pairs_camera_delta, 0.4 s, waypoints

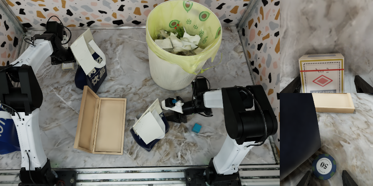R 103 88 873, -85 25 47, -3 -90 43, 49. L -344 -160 986, -1 12 99, 99 -11 2, 81. Camera 843, -1 -42 -91

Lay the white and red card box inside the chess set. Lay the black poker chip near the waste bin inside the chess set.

R: position x=+0 y=+5 z=+4 rotation rx=-0.5 ry=-0.8 rz=-0.2 grip=-1 | L: position x=-3 y=+3 z=+10 rotation rx=+0.0 ry=-0.8 rz=-0.6 grip=-37
